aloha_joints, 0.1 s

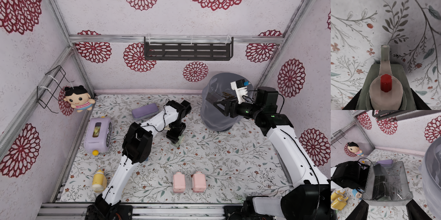R joints 1 77 72 -23 -45 5, 375 -177 325, 61 72 -34, 59 -70 -41, 55. L joints -38 140 126 -76 6 -100, 363 -1 53, -4 -8 -100, 88 -48 0, 57. Camera -131 59 879, 65 0 -76, 0 -100 0
[-0.670, 2.443, 2.207, -1.330, 0.100, -1.742, 0.63, 0.014, 1.349, 1.258, -0.410, -0.782, 0.095, 0.61]

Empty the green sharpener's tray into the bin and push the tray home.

[-0.669, 2.462, 2.200, -1.320, 0.098, -1.745, 0.51, 0.076, 1.259, 1.052, -0.243, -0.704, 0.041, 0.56]
